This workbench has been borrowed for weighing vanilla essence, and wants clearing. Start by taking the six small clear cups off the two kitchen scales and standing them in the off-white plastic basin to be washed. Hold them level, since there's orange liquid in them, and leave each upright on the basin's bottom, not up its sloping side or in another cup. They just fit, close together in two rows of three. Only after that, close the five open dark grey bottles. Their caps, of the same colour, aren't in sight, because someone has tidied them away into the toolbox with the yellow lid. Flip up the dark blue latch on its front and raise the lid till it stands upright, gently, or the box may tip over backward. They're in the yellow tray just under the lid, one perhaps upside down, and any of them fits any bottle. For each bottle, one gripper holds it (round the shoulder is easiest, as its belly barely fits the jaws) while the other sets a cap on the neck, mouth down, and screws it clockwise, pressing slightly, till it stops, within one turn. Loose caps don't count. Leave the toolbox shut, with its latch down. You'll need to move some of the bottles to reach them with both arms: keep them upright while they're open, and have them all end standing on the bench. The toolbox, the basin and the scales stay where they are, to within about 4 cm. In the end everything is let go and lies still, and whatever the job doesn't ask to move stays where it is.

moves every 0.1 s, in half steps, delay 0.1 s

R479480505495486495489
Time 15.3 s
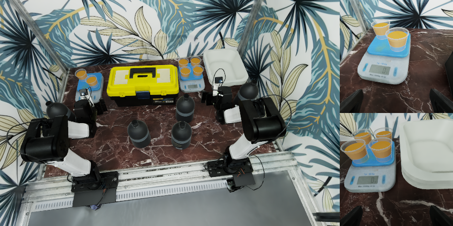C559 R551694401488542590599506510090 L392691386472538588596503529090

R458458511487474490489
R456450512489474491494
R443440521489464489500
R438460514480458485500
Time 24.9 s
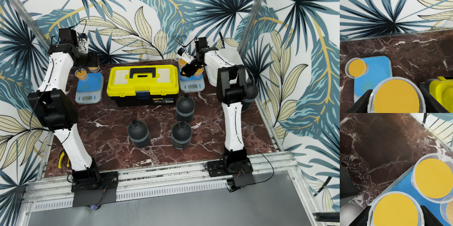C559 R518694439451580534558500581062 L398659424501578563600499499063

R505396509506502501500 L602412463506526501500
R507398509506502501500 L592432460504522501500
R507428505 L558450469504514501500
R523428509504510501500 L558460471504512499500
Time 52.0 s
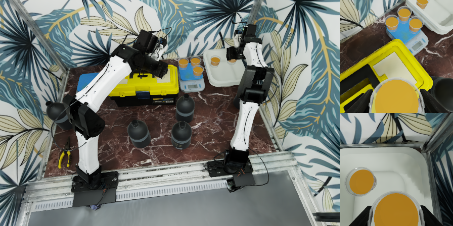C559 R586681454496578562600499507062 L485650401534577554585500447062

R496496512506496503500 L503498508
R497500504 L501496504
L502496502
R500504498
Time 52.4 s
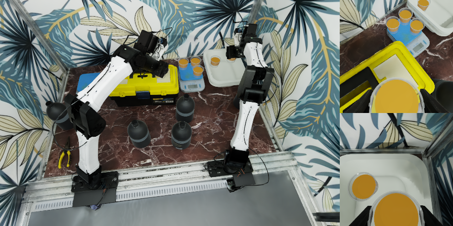C559 R586680456494576565600500509062 L486650403534576555585500447062

R501506496
R501506496
R501506496
R501506496
R501506496
R501506496
R501504496
hold
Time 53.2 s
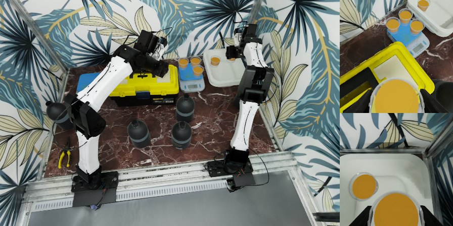C559 R586681456494576564600500509062 L486650403534576555585500447062

hold
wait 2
R496514518 L508514515
R491528535 L518528531498502498500
R491542551 L518542531
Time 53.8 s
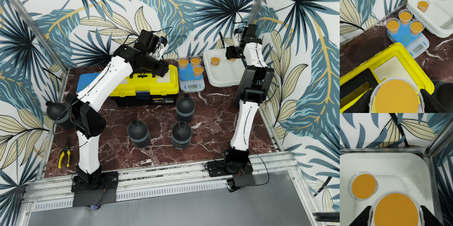C559 R586682457494576564600500509062 L487650404534576556585500447062

R491546551 L513546522
R489530535 L507532509
R485520522 L503518504
R484510518 L502514502
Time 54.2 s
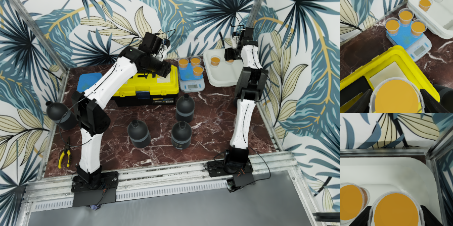C559 R587692464494577563600501509062 L489655407534576556585500447062

R484510518 L500512500
R486508518 L498514498
R487510519 L499516496
R487508519 L499512496
